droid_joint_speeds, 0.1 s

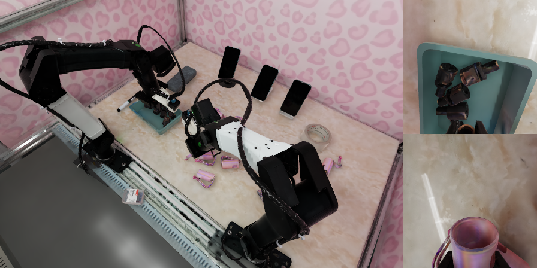R joints 59 88 54 -30 -8 -5, 169 12 78, 12 46 -88, 92 -39 -8, 31. L joints -19 78 57 -62 1 75, 237 222 103, 12 -6 -99, -99 5 -13, 13. Camera -169 -224 733, 49 31 -81, 53 -84 0

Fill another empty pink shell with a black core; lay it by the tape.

[-0.21, -0.28, -0.47, 0.56, -0.11, 0.19, 1.00, -0.19, -0.10, -0.01, 0.23, 0.06, -0.79, 1.00]
